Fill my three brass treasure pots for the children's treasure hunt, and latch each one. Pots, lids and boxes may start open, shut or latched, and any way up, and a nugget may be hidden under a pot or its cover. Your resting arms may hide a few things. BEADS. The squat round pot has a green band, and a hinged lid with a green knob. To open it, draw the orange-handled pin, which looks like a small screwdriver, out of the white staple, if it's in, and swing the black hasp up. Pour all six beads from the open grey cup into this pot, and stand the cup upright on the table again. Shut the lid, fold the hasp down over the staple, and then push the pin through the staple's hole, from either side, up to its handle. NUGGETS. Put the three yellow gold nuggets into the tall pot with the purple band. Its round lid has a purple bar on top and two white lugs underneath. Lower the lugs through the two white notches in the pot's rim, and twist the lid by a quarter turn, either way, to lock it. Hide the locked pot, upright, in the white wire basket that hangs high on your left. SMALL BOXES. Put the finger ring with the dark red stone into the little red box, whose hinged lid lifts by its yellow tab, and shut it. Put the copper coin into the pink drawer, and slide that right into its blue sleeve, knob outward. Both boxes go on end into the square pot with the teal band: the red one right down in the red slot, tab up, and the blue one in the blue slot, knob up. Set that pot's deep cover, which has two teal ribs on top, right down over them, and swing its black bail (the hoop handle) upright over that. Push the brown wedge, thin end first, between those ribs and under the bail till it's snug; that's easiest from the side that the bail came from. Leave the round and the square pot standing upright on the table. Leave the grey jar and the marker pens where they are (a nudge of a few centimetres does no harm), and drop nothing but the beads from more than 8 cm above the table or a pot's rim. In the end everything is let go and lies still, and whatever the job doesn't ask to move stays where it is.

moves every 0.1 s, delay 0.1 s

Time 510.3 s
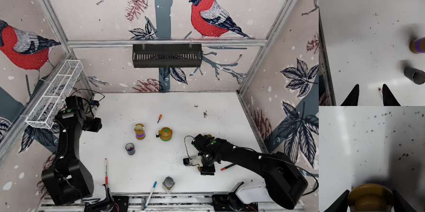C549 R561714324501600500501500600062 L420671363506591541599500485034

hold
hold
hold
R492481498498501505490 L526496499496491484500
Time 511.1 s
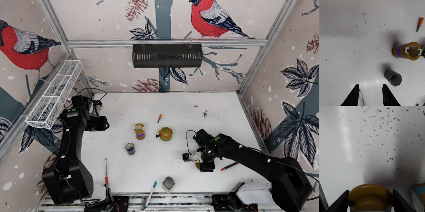C549 R555703327486599499504501600062 L433671363523589539597476499034

R448460535493514541490 L571477504491478455500
R444461538493515544490 L571476505492478455500
R440458544494515546490 L570476506492479455500
R440454547495515546490 L568477506492480456500
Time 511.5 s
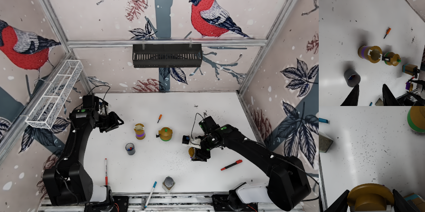C549 R544693337452588499518511598062 L454667364548578540578441522034

R442451549497514546490 L567475506493481457500
R447453544498513543490 L563475505494483459500
R452455540498511540490 L559473506495484461500
R459461532497509536490 L552474507497486465500
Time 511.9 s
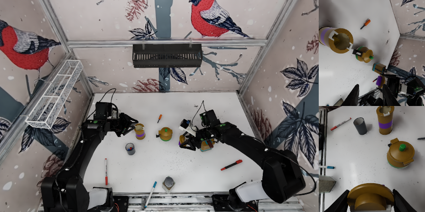C549 R529683350423563507527523594062 L473665362566561545546421540034

R464467528497508533490 L549476506498488468500
R468468524498507530490 L546486504497492475500
R470466523500506529490 L544495504497496482500
R470465521501506528490 L529494507499497488500
